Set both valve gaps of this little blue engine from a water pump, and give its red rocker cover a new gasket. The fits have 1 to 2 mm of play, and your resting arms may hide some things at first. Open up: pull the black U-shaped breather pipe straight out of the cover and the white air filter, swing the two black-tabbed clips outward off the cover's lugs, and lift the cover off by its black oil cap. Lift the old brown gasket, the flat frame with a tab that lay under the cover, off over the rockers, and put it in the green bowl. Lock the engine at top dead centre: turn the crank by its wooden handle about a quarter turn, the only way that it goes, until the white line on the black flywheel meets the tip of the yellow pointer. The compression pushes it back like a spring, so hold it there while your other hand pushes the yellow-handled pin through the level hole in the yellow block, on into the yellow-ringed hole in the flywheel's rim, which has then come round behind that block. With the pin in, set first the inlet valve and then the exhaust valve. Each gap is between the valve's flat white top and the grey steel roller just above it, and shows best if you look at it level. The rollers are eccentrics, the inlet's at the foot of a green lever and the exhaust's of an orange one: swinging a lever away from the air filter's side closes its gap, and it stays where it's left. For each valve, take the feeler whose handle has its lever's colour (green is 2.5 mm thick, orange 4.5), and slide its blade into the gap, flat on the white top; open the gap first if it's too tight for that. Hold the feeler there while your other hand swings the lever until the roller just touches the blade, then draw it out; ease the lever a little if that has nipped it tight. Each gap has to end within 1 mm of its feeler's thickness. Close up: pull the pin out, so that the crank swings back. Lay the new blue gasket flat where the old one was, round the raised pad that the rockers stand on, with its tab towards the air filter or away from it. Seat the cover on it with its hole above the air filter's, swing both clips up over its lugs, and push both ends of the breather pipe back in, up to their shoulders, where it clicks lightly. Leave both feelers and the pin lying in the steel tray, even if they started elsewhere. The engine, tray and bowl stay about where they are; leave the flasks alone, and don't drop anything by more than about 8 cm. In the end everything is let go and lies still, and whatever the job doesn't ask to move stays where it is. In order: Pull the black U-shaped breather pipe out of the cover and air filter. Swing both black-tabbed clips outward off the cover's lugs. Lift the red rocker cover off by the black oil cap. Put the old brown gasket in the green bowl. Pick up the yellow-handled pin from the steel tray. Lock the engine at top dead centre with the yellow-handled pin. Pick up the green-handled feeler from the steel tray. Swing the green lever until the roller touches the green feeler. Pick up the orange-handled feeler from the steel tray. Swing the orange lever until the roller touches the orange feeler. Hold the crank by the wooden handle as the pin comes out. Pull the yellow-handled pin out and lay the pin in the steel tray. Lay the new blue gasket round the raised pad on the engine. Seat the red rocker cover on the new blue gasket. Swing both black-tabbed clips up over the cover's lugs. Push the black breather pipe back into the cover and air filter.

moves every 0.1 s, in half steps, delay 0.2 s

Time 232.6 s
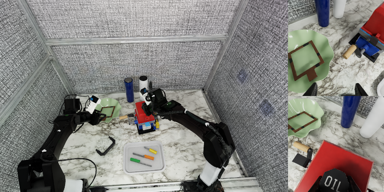C547 R499670386453568557577499564044 L438671373551563559582483446050

R508488500502502498513 L552512499462494464500
R514482497500502498511 L554510499462494462500
R525458483500502498506 L554510499462494462500
R536436470 L554508501462494462500
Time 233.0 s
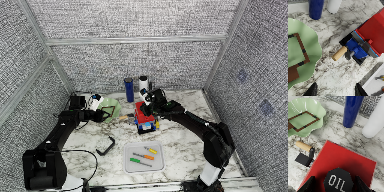C547 R499670386452568556576500565058 L444674374559564549580461455050

R544438472502498502500 L556504505464494460495
R547444485508494508500 L558502509464494458495
R560470499499496516500 L558500509466494458500
R578502510485502517500 L553498511470496458500
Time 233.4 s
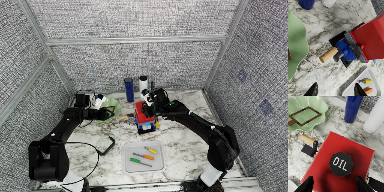C547 R503665380451569553575502567058 L450676375567562541574441469046

R565504514485504517500 L546494509478496465500
R547490515481506525495 L546496509476496465500
R535476516478508533495 L550502507472496460500
R533470518476510541494 L554506507468496456500
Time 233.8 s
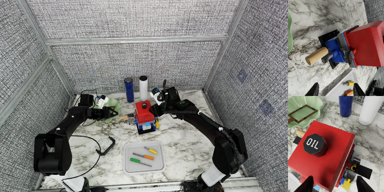C547 R515670382448571548577514562057 L456678377575556536564425482046

R535474522471512544500 L556510509466496454500
R533474528473512547500 L554512505466496454500
R528478530475510547500 L554514503466498456500
R522488529477510547495 L544518496470498466500
